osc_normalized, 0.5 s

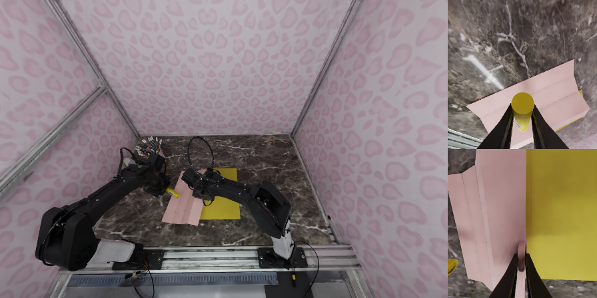R 263 36 66, 26 11 -96, -18 -97 -16, 8. L 284 230 85, 19 -8 -98, 85 -50 20, 25. Camera -47 -60 802, 64 0 -77, -1 -100 0

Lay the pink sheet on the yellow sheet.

[0.083, -0.317, 0.005, 0.003, 0.008, 0.065, 1.00, 0.040, -0.113, 0.033, 0.155, -0.245, -0.202, 0.68]
